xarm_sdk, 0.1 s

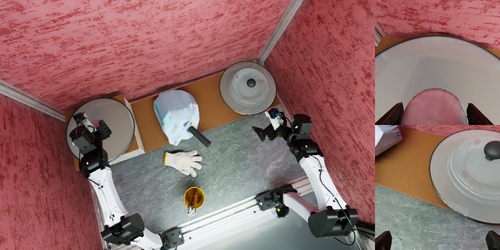R 364 -333 196, 74 27 -62, 34 -94 0, 97. L 596 396 252, 79 12 -60, 15 -99 -1, 69. Camera 250 77 1064, 25 -8 -97, -34 -94 -1
right.set_servo_cartesian([364.4, -333.2, 195.7, -179.5, -51.7, 19.6])
right.set_gripper_position(830)
left.set_servo_cartesian([596.1, 396.0, 252.3, -179.5, -52.9, 8.0])
left.set_gripper_position(593)

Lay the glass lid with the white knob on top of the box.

right.set_gripper_position(833)
left.set_servo_cartesian([596.9, 395.7, 249.4, -179.6, -52.4, 8.2])
left.set_gripper_position(259)
